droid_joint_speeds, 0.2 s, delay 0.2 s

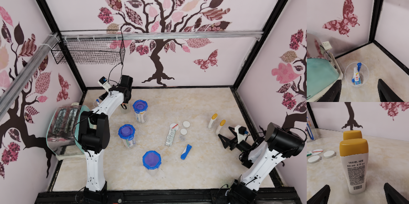R joints -38 120 19 80 -70 -18, 323 -358 58, 83 54 -13, 54 -84 -4, 85. L joints -13 121 102 -40 -61 -54, 508 336 200, 45 79 -41, 87 -50 -2, 59. Camera -124 55 875, 64 0 -77, -2 -100 -1

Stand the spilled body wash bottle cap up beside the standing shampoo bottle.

[-0.14, -0.13, -0.14, 0.02, -0.01, -0.01, 0.06, 0.00, 0.00, 0.00, 0.00, 0.00, 0.00, 0.35]
